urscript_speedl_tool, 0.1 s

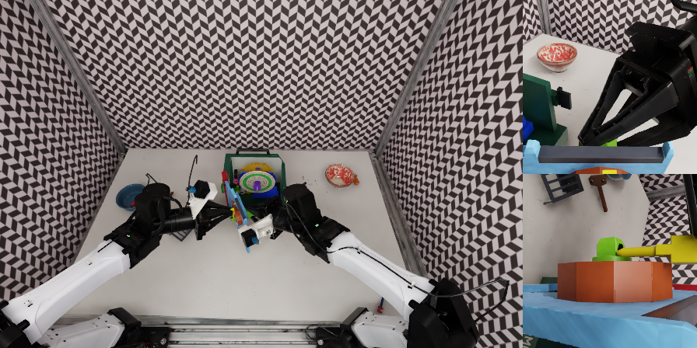R -25 645 394, -76 45 47, -21 -86 47, 20. L -89 600 368, 91 24 33, 36 -8 -93, 6. Camera 870, 0 77 64, 100 0 0

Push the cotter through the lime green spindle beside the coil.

speedl(in_tool([0.000, 0.000, 0.000, 0.00, 0.00, 0.00]), a=5) # right
rq_move(255) # right
speedl(in_tool([0.000, 0.000, 0.000, 0.00, 0.00, 0.00]), a=5) # left
rq_move(255) # left
